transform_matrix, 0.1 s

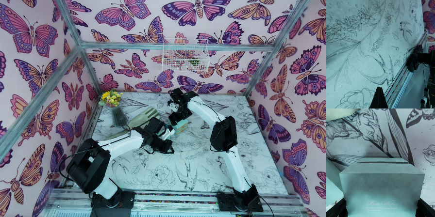R 429 -23 81, 12 10 -99, 62 -79 0, 92. L 210 20 107, -9 -71 -70, -40 -61 68, 0. Camera -120 68 861, 64 1 -77, 2 -100 1
right matrix: 0.777 0.617 0.122 0.429 0.609 -0.787 0.101 -0.023 0.158 -0.004 -0.987 0.081; gripper: 0.092
left matrix: 0.910 -0.405 -0.087 0.210 -0.340 -0.613 -0.713 0.020 0.236 0.679 -0.695 0.107; gripper: 0.000

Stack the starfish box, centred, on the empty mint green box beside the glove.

right matrix: 0.778 0.616 0.124 0.430 0.608 -0.788 0.099 -0.022 0.158 -0.002 -0.987 0.081; gripper: 0.089
left matrix: 0.910 -0.406 -0.087 0.210 -0.341 -0.612 -0.714 0.020 0.237 0.679 -0.695 0.107
